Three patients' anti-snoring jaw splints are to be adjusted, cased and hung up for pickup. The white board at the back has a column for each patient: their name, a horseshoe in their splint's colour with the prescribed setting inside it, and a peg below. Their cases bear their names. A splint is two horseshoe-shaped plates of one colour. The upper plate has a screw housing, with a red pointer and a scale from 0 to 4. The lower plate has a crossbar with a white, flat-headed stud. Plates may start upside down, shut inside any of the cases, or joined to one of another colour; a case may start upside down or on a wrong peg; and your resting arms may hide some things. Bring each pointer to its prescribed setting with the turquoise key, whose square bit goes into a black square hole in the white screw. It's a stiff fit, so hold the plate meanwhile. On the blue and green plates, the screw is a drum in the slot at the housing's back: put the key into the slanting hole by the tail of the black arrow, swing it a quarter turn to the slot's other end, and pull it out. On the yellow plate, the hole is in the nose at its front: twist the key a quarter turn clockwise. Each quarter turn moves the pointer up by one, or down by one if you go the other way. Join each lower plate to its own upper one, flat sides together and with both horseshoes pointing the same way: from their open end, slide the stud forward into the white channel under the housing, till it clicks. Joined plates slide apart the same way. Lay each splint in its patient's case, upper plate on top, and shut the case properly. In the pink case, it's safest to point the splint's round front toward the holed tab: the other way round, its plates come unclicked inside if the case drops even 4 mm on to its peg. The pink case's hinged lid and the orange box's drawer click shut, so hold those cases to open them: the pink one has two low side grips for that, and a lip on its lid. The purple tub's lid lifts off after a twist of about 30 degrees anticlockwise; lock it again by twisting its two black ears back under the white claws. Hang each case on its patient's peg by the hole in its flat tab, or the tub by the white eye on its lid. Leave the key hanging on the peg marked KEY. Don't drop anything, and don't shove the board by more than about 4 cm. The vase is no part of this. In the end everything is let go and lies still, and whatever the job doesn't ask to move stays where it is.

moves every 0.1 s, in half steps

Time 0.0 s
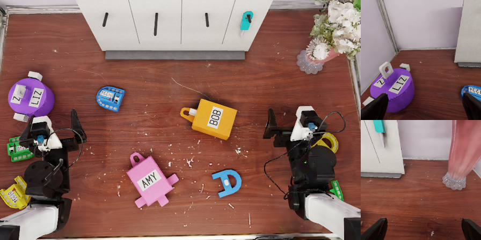C576 R576690305497526597600498504096 L419685297479512597598509520096

R499486496495500503500 L501486496494502499500
R501472490490498506500 L501472490488504499500
R502430478477498509500 L502432478474508497500
R499400471465498514500 L501408471458510495500
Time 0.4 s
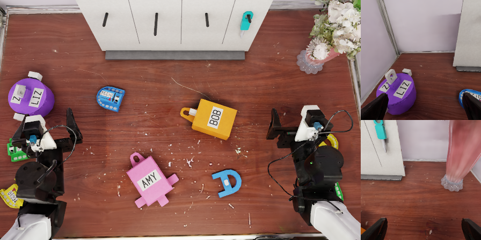C576 R577685303497527596600499503096 L419678296480513597598509519096

R492402449449496516500 L507420448434514491500
R485440422430496515500 L515460425410518487500
R474500384413498511500 L525504385392520485500
R465518355409500508500 L533508347389520480500
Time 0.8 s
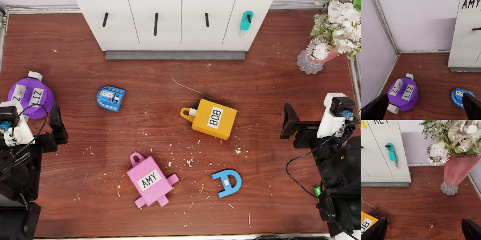C576 R575659297493541591600506505096 L419657292486532594599509512096

R458514334419502500500 L540502320394518477500
R463508328427506494500 L542506302399516474500
R477508333436510486500 L536524326413512478500
R489502340443514479500 L529538355426508481500
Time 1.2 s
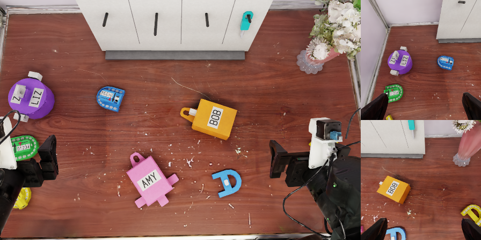C576 R563654275488565575599507510096 L424649272496562578600503503096

R507502374458518479500 L519550402446506486500
R524502405468522479500 L511538439465502491500
R539510446480526482500 L506522467481502493500
R536506472489522487500 L506506483493502496500
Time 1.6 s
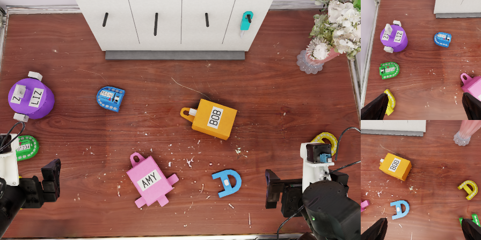C576 R561654261495577564600501507096 L425655263499575566600499502096

R528502487496516493500 L504498491
R522494493499510496500 L503496495
R515492498501508496500 L503494497
R511490499502506499500 L500492498
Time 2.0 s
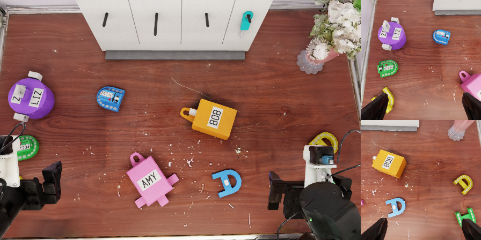C576 R563655260500578563600498503096 L426656262501576564600498501096

R508490500 L500492500
R504494499 L500494502
R502496499
hold
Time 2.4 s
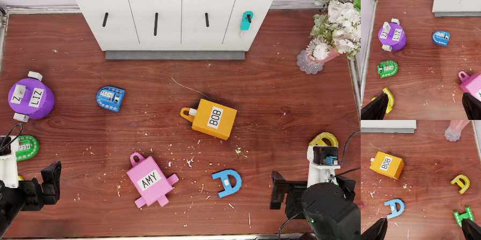C576 R564654260501577563600498501096 L426655262501576565600498501096

hold
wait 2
R494512509494488499500
R489526520488478499500
R474560545477448500500
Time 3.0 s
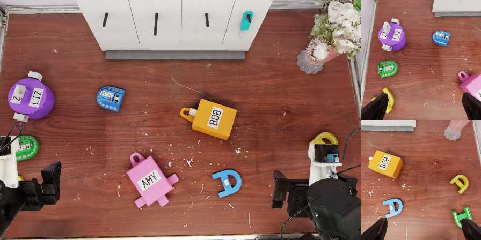C576 R565654261501578562600497502096 L426655262501576565600498501096

R454592567468416504500
R433620584472388513500
R412624593485366527500
R403616597513360545500
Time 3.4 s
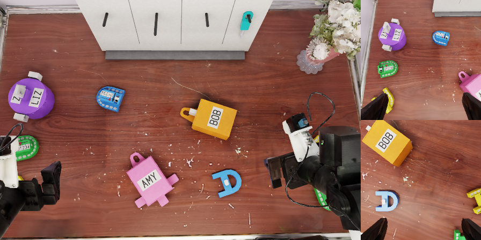C576 R563676274479591537592506539096 L426655262501576565600498501096

R401602598537362559500
R405588598563374568500
R410578601583388573500
R412560585586412567500
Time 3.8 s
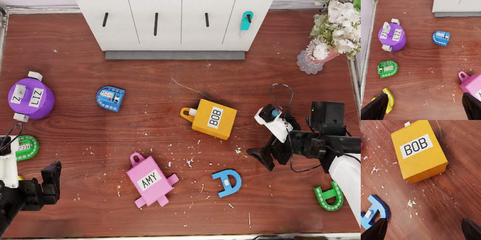C576 R553697288438574525555519581096 L426655262501576565600498501096

R417538574582434558500
R431506551565456543500
R445488531546472530500
R461482509528482521500
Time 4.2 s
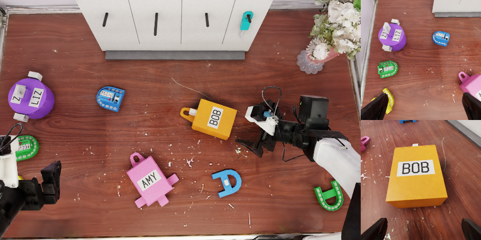C576 R546702297422555530537502593096 L426655262501576565600498501096

R474488496514488516500
R485498486505490514500
R487502480499492512500
R488504476497492512500
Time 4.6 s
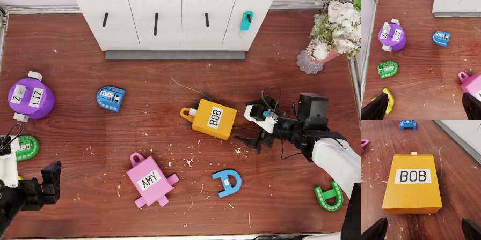C576 R544700299421552532535496594096 L426655262501576565600498501096

R488506476495492511500
R489506479495492511500
R493502488496494507500
R496500493
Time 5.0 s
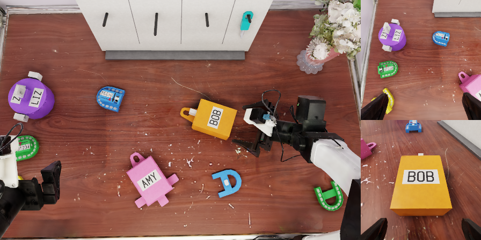C576 R543701296418549528532500595096 L426655262501576565600498501096

R499498496
hold
hold
hold
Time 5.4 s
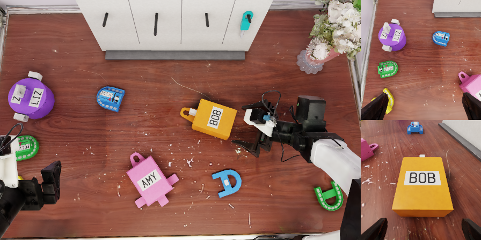C576 R543701296417548527531500595096 L426655262501576565600498501096

R500502500
R498504501
R491506502
R483510504502500500500
R476516506
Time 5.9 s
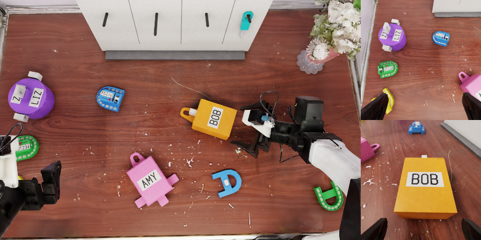C576 R541702295416548526530500595096 L426655262501576565600498501096

R472520512
R480514513
R483510518504504499500
R487510519503506497500
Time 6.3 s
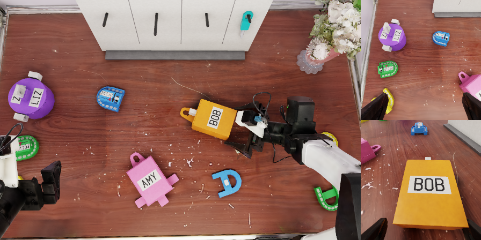C576 R537703296415547525529501596096 L426655262501576565600498501096

R485514517503506497500
R490512514503506497500
R492512515503506497500
R492510516501506496500
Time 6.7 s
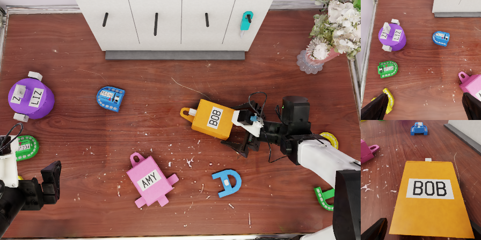C576 R535705296415547525529501596096 L426655262501576565600498501096

R492510516501506496500
R492510516501506496500
R494508517503506497500
R496506516503506497500
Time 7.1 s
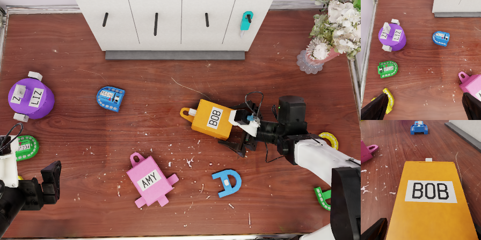C576 R533706296415547525529501596096 L426655262501576565600498501096

R498504516503506497500
R500504515503506497500
R501504513503506497500
R501504513503504497500
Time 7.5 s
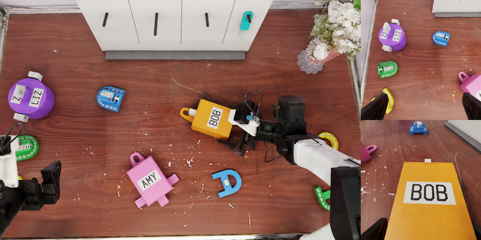C576 R533706297416547526529501596096 L426655262501576565600498501096

R501506513503504497500
R501504511503504497460
R502502509503502497460
R501498504502502499460
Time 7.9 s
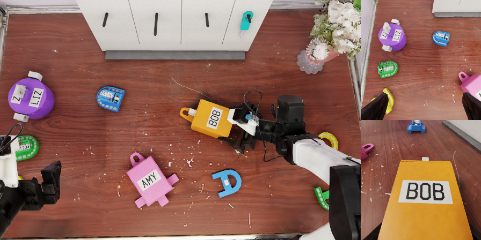C576 R533706298416548527531500595082 L426655262501576565600498501096

R501498504500502498460
R501498504502502499460
hold
hold
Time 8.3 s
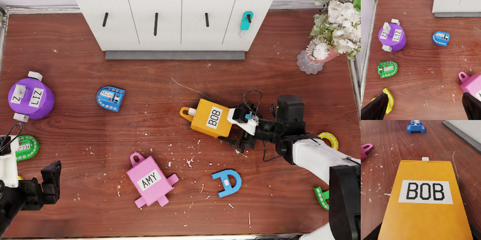C576 R533706298417548527531500595082 L426655262501576565600498501096

hold
hold
R502492500 L513508505495512503460
R502486500 L524518512490524506460
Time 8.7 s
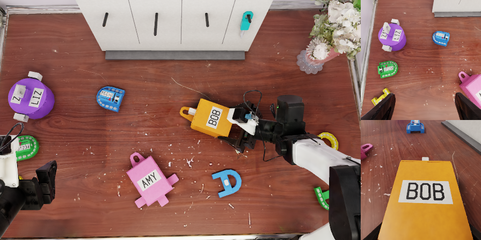C576 R533706298417548528531500595082 L426655262501576565600499500067

R500460494 L554540530482558514460
R500436485 L584560542474586520479
R491408454498498500490 L608572554474612520488
R482392423496496501490 L620574557479626517500
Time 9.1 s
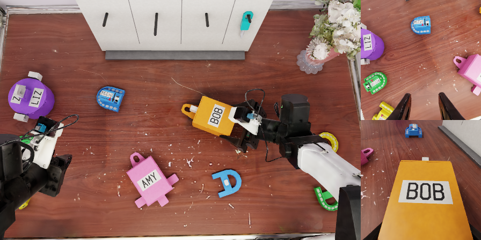C576 R534700298419550531533496594082 L435664269513586550595504468036

R470406398491498502490 L623570558485634509500
R463430385487500501490 L630566558491640502500
R442490413485502502490 L634564559496644491500
R426534444484504504490 L637570555498644483500
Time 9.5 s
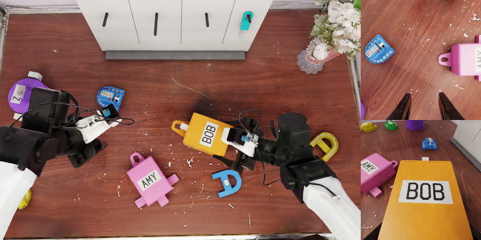C576 R526688281419551528531496595082 L455680282535592518548499412036

R416570481488508505490 L636574549499642473500
R416576507496512509490 L638574543501642465500
R435556527505512512490 L625568521499620463500
R454532536514510516490 L610564499497600464500
